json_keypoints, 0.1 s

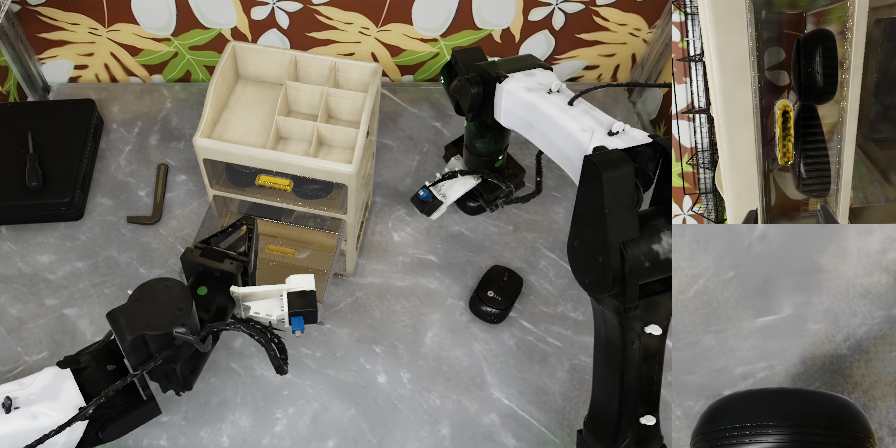R 421 -215 84, 14 -17 -98, 86 52 3, 60. L 258 106 214, 94 -33 -8, -7 3 -100, 26. Camera -125 4 779, 57 0 -82, 0 -100 0
{"right": {"points": [404.8, -195.1, 201.0, 387.1, -235.5, 82.5, 455.1, -194.4, 85.0]}, "left": {"points": [145.4, 145.6, 223.6, 256.8, 107.2, 191.5, 260.0, 105.6, 236.9]}}

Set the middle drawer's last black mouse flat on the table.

{"right": {"points": [411.0, -200.0, 168.2, 391.0, -241.5, 51.4, 455.4, -204.5, 50.8]}, "left": {"points": [145.4, 145.6, 223.6, 256.8, 107.2, 191.0, 260.1, 105.6, 237.4]}}
